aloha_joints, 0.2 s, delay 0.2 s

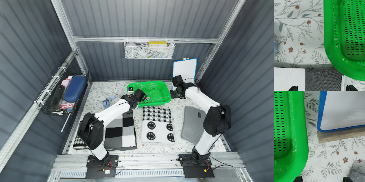R joints 14 104 88 -48 17 6, 433 -237 154, 47 -16 -87, 4 -98 20, 43. L joints -39 94 76 -47 -33 -35, 353 138 158, 60 21 -77, 12 -98 -17, 50. Camera -131 90 864, 65 -1 -76, -1 -100 1
[-0.683, 1.640, 1.321, -0.828, -0.582, -0.608, 0.56, 0.252, 1.807, 1.539, -0.842, 0.295, 0.097, 0.48]

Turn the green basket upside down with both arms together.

[-0.616, 2.002, 1.803, -1.199, -0.473, -0.638, 0.56, 0.289, 2.024, 1.839, -1.102, 0.313, 0.111, 0.47]
